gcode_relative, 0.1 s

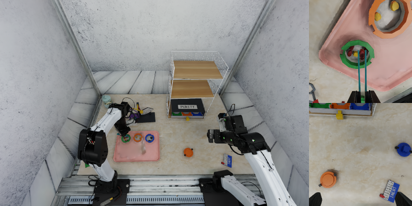R 202 -287 238, 55 0 -84, 0 -100 0, 93. L 278 265 107, -9 7 -99, -76 -65 2, 14. Camera -135 56 890, 66 0 -75, -1 -100 0

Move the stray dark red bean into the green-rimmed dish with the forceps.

T2 G91 G1 X0.0 Y0.0 Z0.0 A0.0 B0.0 C0.0 S9.5
